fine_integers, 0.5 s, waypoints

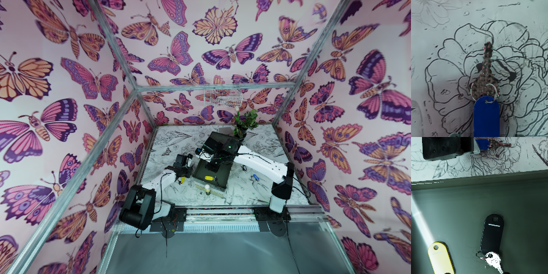R 206 57 223, 14 32 -94, 90 -44 -2, 36. L 269 209 36, 44 -21 -87, -43 -90 0, 35. Camera -113 69 877, 63 1 -77, -1 -100 -3
20607,5725,22297,-24715,-15288,-4303,3568,26903,20932,3560,28669,-6427,7399,3548

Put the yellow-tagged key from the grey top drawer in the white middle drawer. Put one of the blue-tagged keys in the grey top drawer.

16954,3603,21350,-18766,-18418,-5985,3604,27236,20878,2248,28622,-6381,7499,3580
